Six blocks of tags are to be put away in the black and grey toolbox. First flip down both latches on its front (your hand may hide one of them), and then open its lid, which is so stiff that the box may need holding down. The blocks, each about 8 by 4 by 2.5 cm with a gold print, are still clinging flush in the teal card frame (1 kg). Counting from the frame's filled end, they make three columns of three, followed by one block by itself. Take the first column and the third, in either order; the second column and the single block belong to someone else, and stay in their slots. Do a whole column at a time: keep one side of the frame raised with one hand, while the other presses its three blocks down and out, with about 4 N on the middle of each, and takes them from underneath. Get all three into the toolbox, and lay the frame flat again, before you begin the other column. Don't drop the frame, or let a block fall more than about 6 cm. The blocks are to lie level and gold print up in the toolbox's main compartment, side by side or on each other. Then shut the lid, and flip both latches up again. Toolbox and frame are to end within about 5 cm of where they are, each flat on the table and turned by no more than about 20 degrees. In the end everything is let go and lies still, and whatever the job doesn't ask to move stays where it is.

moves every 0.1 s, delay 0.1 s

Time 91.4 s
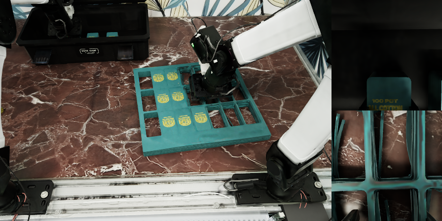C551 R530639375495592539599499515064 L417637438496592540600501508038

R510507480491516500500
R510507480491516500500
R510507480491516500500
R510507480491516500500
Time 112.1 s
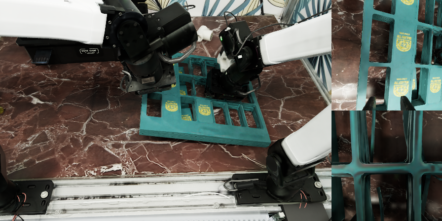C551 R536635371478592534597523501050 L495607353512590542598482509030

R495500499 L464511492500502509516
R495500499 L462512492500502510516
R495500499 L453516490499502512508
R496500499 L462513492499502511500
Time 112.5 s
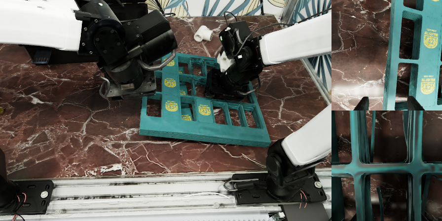C551 R536635371478592534597523501050 L482609350506590543599489509046

R494494498499499508490 L462513492499502510516
R493488496498498514490 L460515491499502510516
R490483494498497518490 L453517489499501510509
R491479492498495523490 L466513492499501508500
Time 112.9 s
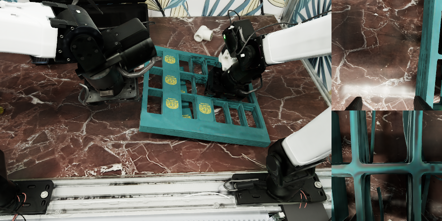C551 R536633371473590534596529500050 L471611348500591542599495510061

R493478490498493524490 L481509495499502506500
R497477488499491525490 L492509497499502506500
R498477487500489524490 L494510497498502506500
R502478486501488522490 L494510497498502506500
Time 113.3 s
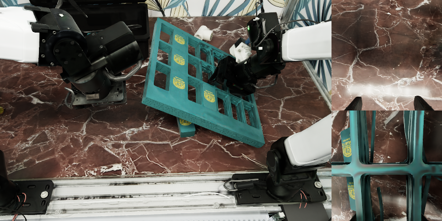C551 R537625372451579536584554495050 L466611347499590543599497510062

R505480485502487520490 L494510497498502505500
R506480485503487519490 L494510497498502505500
R507480486503488519490 L495509497499501504500
R507482487503489517490 L512509499
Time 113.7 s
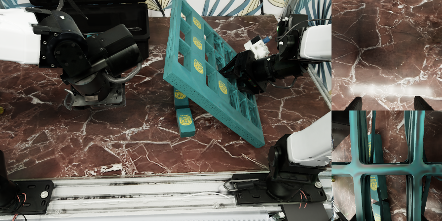C551 R541618372432564536567574495050 L465613346497591542600499509062

R506484487504489515490 L529508501500498500500
R504487487504489512490 L539507503501497498500
R505487486505490512490 L548502504502497495500
R506487486505491512490 L549500504502497495500
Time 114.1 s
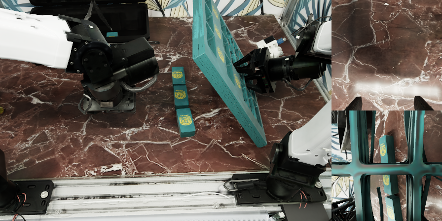C551 R546614371421550536552585495050 L471618346491591540599506508062

R504488487505491511490 L545499504502497495500
R507489489505492510490 L545502503501498496500
R509491491505492509490 L544503502501498496500
R509492491505493507490 L542502501501498497500
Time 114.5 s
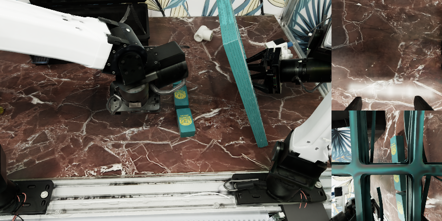C551 R550611371414536536536593495050 L484620348493591541600504508062

R512498493505493503490 L543503500501498498500
R514505494506492499490 L542503500
R516509494505492496490 L540503500
R511512493506490492490 L526502499
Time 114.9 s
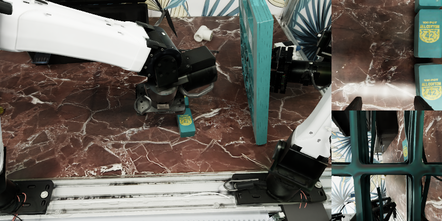C551 R554607373410521539519598491050 L498622349494591541600503508062

R506515490508489487490 L520501498
R504517489509487483490 L518499499
R503518489509487483490 L522499499
R503518489509487483490 L520501498500499498500
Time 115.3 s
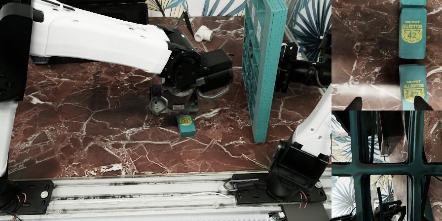C551 R555606373410516540513599489050 L505624350494591541600503508062

R503518489509487483490 L515501497
R503518489509487483490 L513500497
R502518489509488483490 L513499498
R502517489509488483490 L514500498
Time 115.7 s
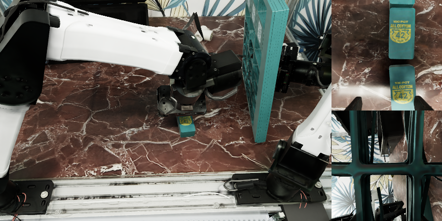C551 R556606373410516540513599489050 L509624351494591542600503508062

R502517489509488483490 L513501497
R502517490508488483490 L512501497
R503516490508489484490 L509500496
R503516491508489484490 L506499496
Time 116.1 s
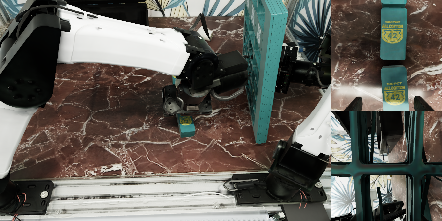C551 R555607373410517539514599490050 L512625351494591542600503508062

R503516491508489484490 L505498496
R503516491508489484490 L505498497
R503516491508489485490 L505498497
R503516491508489485490 L505498497
